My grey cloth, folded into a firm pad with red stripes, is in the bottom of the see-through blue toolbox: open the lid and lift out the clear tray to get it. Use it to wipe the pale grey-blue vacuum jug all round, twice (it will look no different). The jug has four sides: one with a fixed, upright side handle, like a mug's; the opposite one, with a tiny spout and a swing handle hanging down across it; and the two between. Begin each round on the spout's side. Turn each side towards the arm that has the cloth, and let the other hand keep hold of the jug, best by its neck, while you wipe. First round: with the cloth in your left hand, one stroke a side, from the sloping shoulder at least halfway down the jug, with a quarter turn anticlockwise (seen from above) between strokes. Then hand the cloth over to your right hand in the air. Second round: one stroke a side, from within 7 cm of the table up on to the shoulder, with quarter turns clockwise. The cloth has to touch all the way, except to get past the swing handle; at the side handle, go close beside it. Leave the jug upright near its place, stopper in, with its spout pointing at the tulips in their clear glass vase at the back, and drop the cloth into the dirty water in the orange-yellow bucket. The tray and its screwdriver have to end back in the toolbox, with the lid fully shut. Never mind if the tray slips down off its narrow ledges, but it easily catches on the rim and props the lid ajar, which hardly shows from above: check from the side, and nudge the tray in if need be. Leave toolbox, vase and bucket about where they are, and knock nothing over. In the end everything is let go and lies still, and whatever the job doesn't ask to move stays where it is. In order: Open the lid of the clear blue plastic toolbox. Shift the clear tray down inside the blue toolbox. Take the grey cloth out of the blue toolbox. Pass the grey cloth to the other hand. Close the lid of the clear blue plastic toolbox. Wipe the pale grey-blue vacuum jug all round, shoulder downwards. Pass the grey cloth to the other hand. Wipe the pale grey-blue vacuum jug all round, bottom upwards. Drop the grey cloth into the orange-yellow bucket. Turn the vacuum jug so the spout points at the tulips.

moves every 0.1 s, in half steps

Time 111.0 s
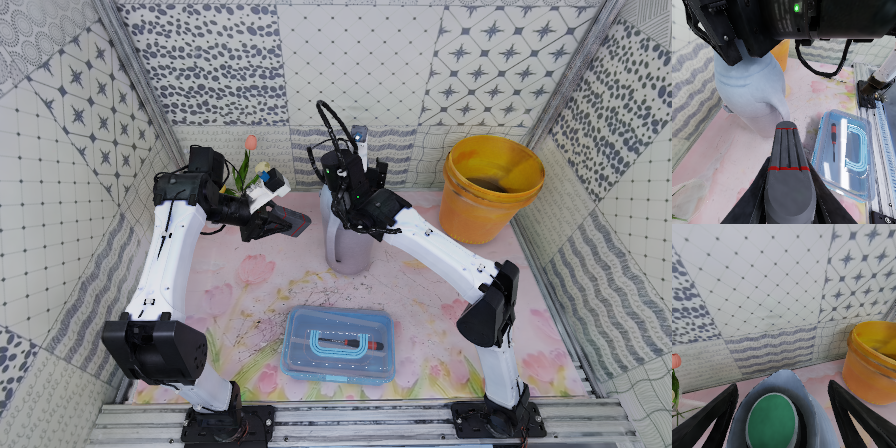C551 R510628402516519597598505483086 L472641364578557526531501405026

R488524505495496493500
R488524505495496493500
R487526506495496493500
R488524505495496493500
R491522504495498493500
R496514502
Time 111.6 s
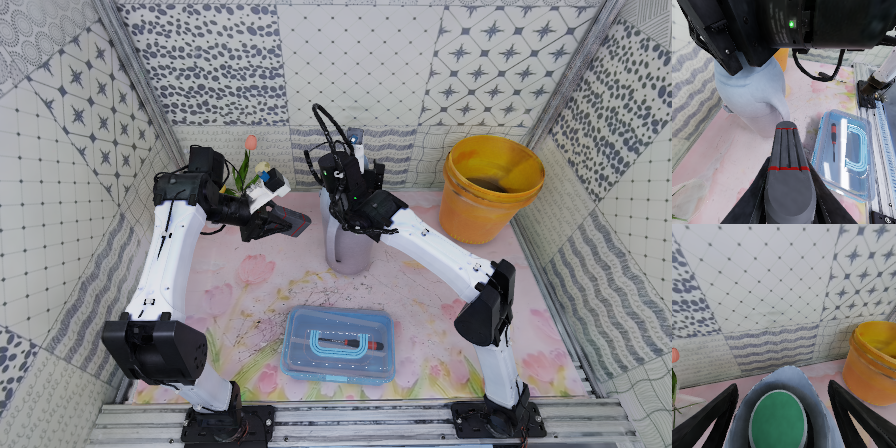C551 R509631403515521597599501485086 L472641364578557526531501405026

R500506500
hold
hold
hold
R503496499
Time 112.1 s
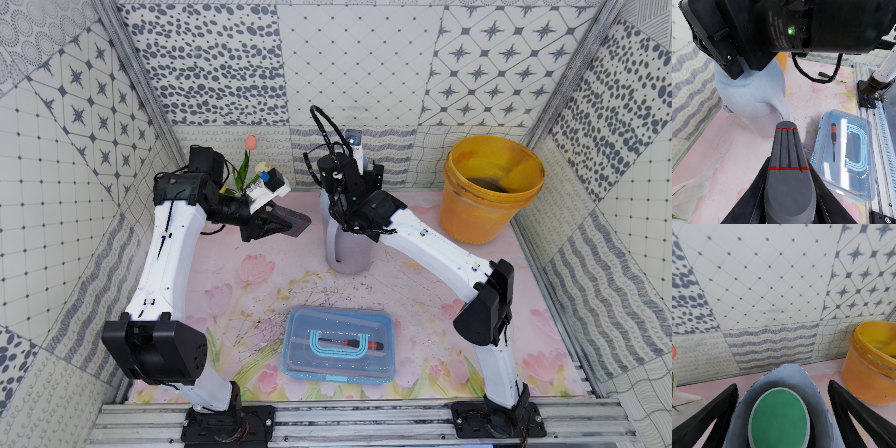C551 R509632403515522596599500485086 L472641364578557526531501405026

R503496499
R500496500
R500496500
R500496500
R502496501
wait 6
R500500500500500500478
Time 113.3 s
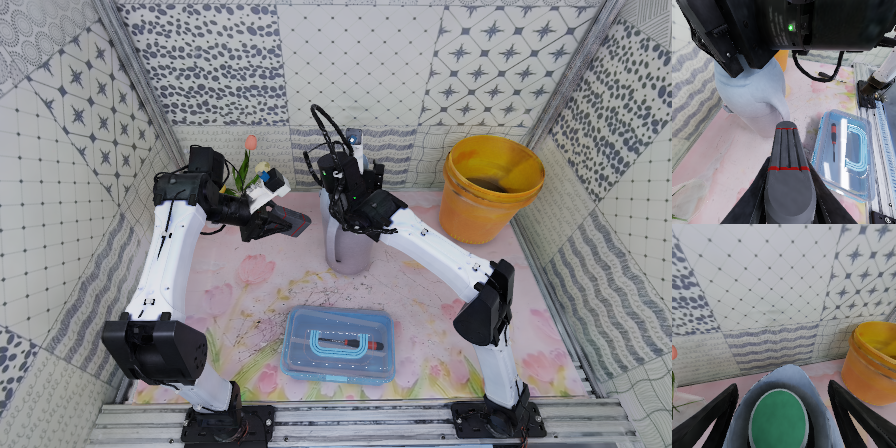C551 R509631403515521597599501485081 L472641364578557526531501405026

R500500500500500500477
R500500500500500500487
R503502499500500500487
R503502499500500500487
R491492499502488501490
R482480499503474502490
R481480496503460502490
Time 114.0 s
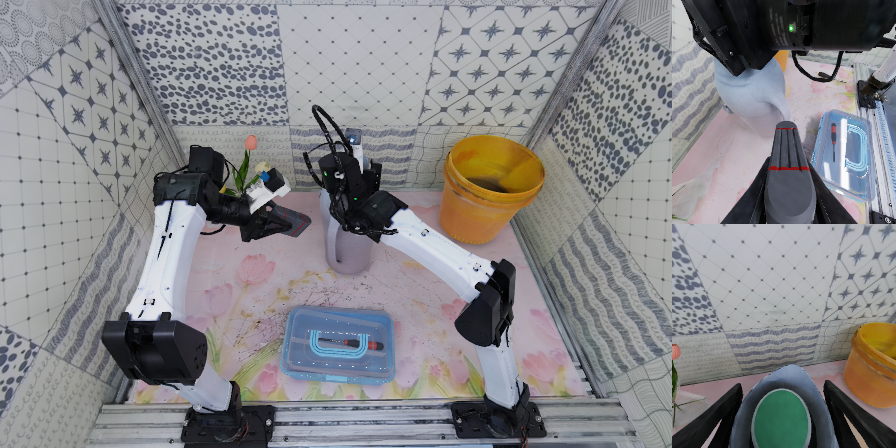C551 R508631403512521597599501488077 L472641364578557526531501405026

R480478491503446502490
R480480483503438502490
R479482481502436501490
R478482478503436499490
R480484475504436500490
